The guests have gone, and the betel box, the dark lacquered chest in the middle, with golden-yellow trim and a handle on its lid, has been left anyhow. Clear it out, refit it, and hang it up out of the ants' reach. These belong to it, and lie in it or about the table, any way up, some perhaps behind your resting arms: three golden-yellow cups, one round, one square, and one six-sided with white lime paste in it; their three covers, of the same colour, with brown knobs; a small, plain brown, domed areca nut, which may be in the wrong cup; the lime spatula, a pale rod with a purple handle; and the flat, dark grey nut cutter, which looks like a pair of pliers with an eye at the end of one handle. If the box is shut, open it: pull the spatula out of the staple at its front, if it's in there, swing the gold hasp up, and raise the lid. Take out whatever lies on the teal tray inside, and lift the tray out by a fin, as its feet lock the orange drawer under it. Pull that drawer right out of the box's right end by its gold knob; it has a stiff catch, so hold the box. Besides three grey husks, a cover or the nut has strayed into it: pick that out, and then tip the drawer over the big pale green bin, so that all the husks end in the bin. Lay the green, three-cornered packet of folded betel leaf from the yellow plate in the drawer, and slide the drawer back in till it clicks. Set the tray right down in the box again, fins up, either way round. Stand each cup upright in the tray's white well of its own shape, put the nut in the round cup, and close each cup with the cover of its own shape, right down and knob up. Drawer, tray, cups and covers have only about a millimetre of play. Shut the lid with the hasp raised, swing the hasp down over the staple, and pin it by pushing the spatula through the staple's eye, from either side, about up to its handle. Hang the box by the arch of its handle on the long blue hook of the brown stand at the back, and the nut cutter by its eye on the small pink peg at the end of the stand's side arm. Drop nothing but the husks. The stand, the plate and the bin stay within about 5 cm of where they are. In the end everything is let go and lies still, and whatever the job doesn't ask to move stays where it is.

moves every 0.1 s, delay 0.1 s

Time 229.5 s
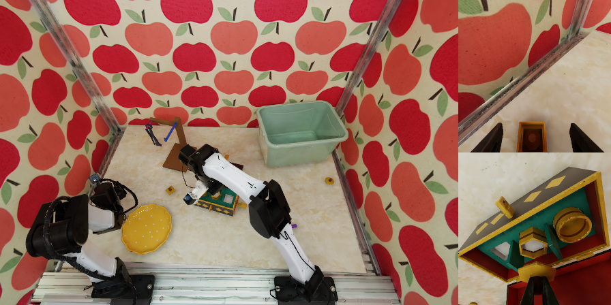C553 R484694355512597519432494574010 L368705362441541570576500564067

L501502500
L501502500
L501502500
L501502500
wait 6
R500502499
R501503499499500499491
R501507499498500498491
R501510499498500498491
R501513499497500497491
R501516499497500497491
R501519499496500496491
R501521499496500496491
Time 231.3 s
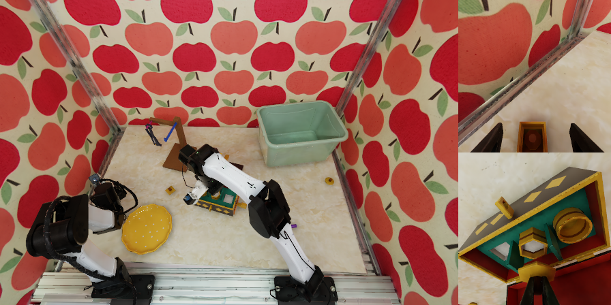C553 R484694355513597518432495574010 L368705362441541570576500565067

R501519499496500496491
R501515499497500497491
R501511499498500498491
R501509499
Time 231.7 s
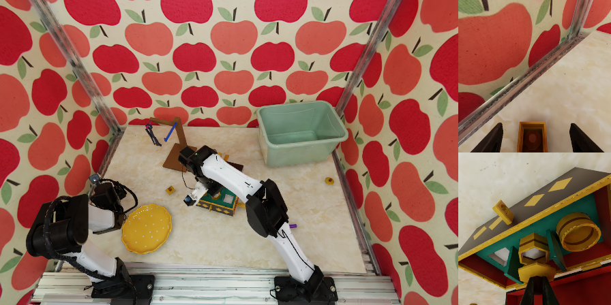C553 R484697355514598517432497574010 L368705362441541570576500565067

R501509499
R501509499
R501509499
R501508498
R500506499
R500503499
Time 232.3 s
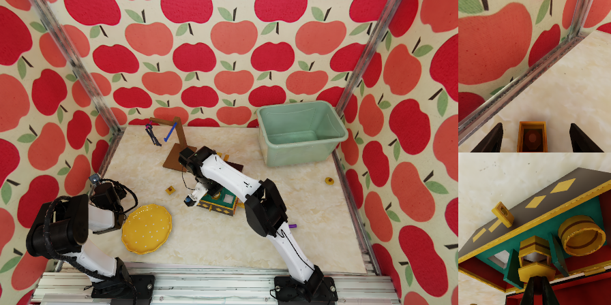C553 R484699355515598516432499574010 L368706362441541570576500565067

R501502499
hold
hold
hold
hold
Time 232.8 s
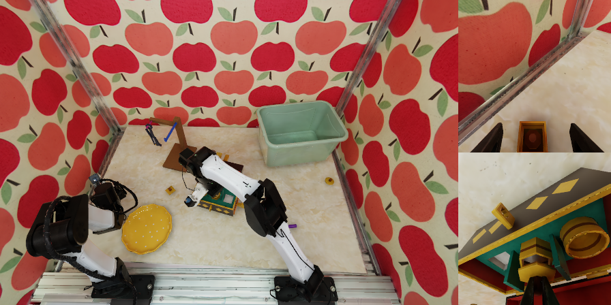C553 R484699355516598515432500574010 L368706362441541570576500565067

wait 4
R500500500
R500501500
R500502500499500499491
R500502500
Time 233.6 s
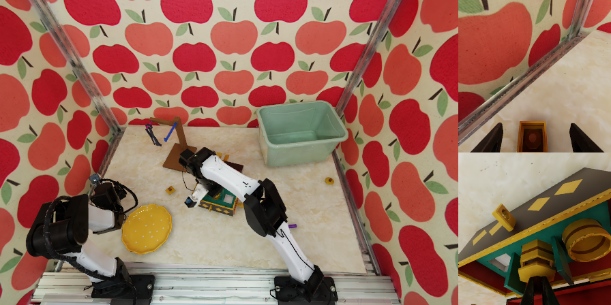C553 R484700355516598515432500574010 L368706362441541570576500565067

R500503501
R499505501
R499507501499500498491
R499508501
R499507501
R500503501
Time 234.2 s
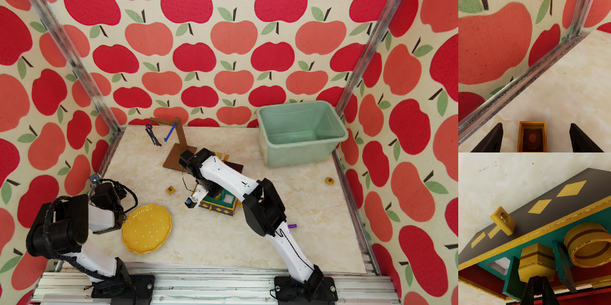C553 R484702355517597514432501574010 L368706362441541570576500565067

R500502501
R500502501
R500502501
R500502500
R500502500
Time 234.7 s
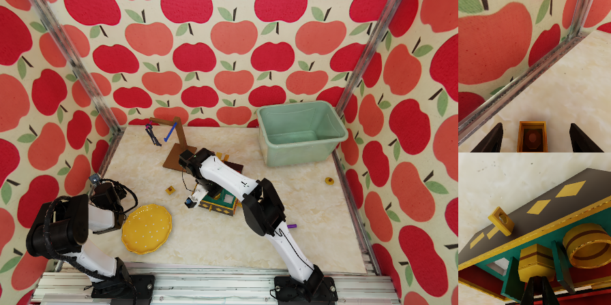C553 R484702355518597514432502574010 L368706362441541570576500565067

R500502500
R501502500
R501502500
R501502500
R501502500
R501502500
R501502500499500499514 L497499503507500504500
R501501499499500499512 L493498506514500508500
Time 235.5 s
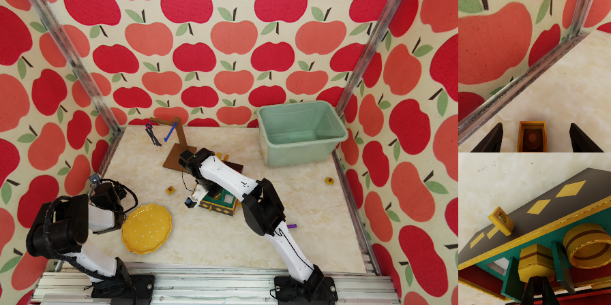C553 R484702355518597514432502574011 L367706362441541570576500565067

R502500498498500499510 L493508505513500508500
R502500496498500499500 L495510502511500507500
R502494495 L496505500508500505500
R502490493497500498500 L498503499505500504500
